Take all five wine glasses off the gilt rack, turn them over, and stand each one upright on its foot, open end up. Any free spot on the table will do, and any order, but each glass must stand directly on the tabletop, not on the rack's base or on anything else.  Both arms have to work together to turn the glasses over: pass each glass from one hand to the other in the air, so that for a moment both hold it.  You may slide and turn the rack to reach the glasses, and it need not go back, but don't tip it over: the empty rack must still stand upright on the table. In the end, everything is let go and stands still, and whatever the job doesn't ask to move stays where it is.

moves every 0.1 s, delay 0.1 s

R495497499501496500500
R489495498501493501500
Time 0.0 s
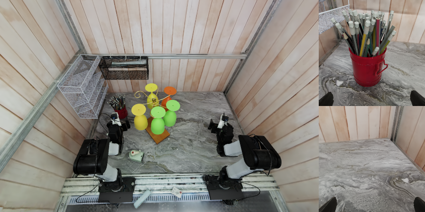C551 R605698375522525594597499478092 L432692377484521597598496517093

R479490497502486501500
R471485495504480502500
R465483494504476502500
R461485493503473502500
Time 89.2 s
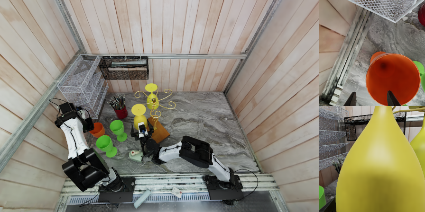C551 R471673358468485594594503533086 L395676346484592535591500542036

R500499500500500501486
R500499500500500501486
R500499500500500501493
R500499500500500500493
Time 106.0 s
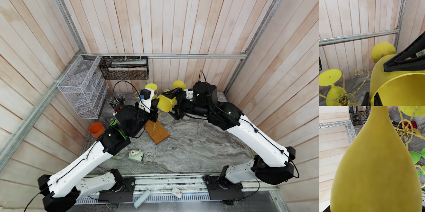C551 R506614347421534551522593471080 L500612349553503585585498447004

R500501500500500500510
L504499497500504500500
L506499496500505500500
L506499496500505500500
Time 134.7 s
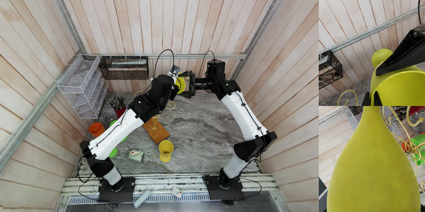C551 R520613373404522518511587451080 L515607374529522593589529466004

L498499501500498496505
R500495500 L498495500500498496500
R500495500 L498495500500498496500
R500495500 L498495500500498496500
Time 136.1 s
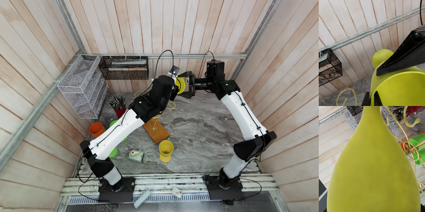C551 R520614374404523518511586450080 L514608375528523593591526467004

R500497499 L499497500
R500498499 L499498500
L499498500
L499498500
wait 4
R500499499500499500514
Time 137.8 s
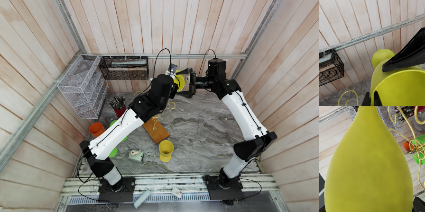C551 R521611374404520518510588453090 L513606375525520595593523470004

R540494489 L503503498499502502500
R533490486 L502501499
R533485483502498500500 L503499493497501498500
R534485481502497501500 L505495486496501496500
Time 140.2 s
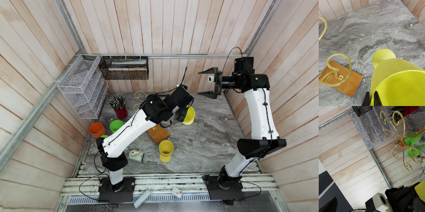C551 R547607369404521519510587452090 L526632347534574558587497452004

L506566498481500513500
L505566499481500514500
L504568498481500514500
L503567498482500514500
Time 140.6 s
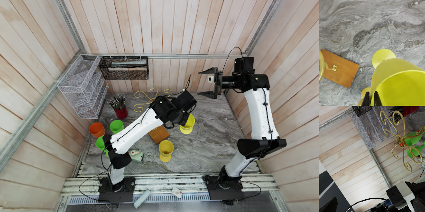C551 R547607369404521519510587452090 L528646346529584545586497449003

L502568497482500515500
L502567498483500515500
L501565498483500515500
L498562498486499513500
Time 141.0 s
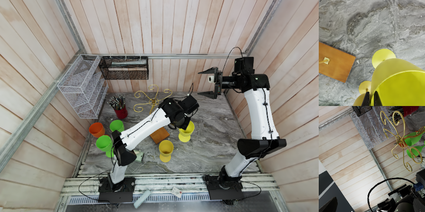C551 R547607369404521519510587452090 L530659345523591533586498448003

L496559498488499512500
L495551499492499509500
L498544502495499506500
L498538503497499505500
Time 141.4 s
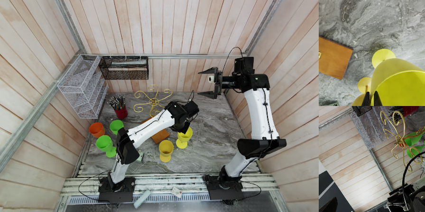C551 R547607369404521519510587452090 L530674344515596523585499448003

L498532503498499504500
L497525503498499503500
L496522502498499503500
L495518501498498503500
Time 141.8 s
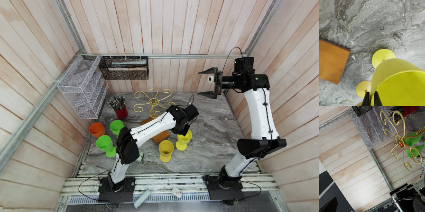C551 R547607369404521519510587452090 L531680344514597522585499448003

L494514501499498504500
L493512500499498504500
L492511500498498504500
L492512500498498505534
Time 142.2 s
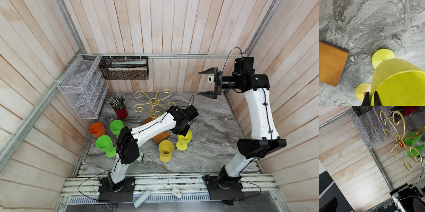C551 R547607369404521519510587452090 L532682345515596522585499448003

L491512499498498505534
L491511499498498505520
L492510500498499504500
L494506501499499503500
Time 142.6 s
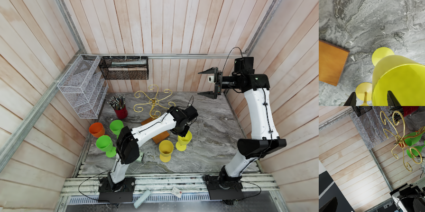C551 R547607369404521519510587451090 L531683344513597521585500448036

L496505500
L497494498
L497486497
L499480498
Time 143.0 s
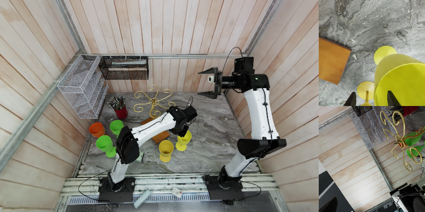C551 R547607369404521518510587451090 L529683344511597520586501448036

L501480499
L500486498
L499492497
L500494497
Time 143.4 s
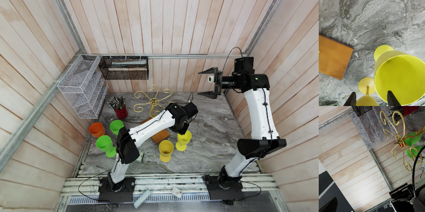C551 R547607369404521518510587451090 L529676344512597521586500449036

L501493498
L502492499
L502492499
L502494498
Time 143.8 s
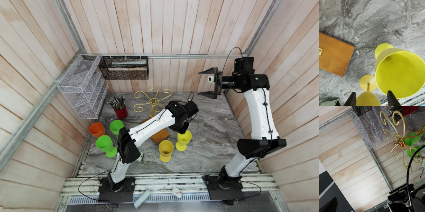C551 R547607369404521518510587451090 L529673344512597521586500449036

L503498499
L503500499
L504502500
L504501500
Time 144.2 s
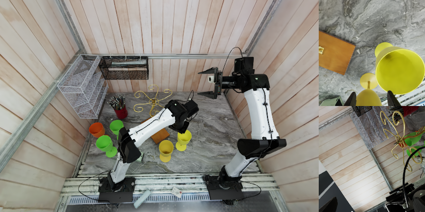C551 R547607369404521518510587451090 L528672343511597520586501449036

L504501500
L503500500
L502500500
L502499500
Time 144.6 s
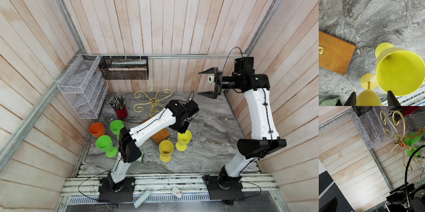C551 R547607369404521519510587452090 L528673344511597520586501449036

hold
hold
hold
hold
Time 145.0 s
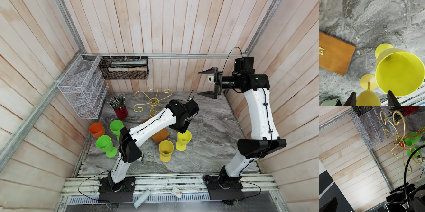C551 R547606369404521519510587452091 L529672344511597521586501449036

hold
hold
hold
hold
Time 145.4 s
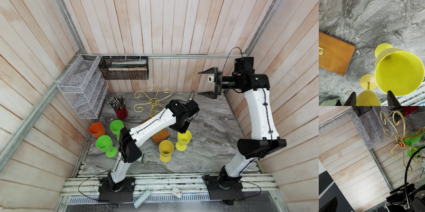C551 R547606369404521519510587452091 L529672344511597521586501449036

hold
hold
hold
hold
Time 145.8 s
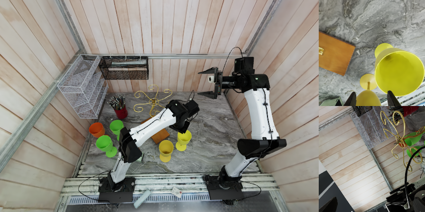C551 R547606369404521519510587452091 L529672344511597521586501449036

hold
hold
hold
hold
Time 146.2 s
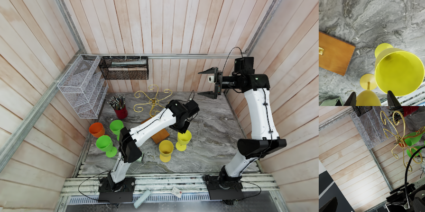C551 R547606369404521519510587452091 L529672344511597521586501449036

done
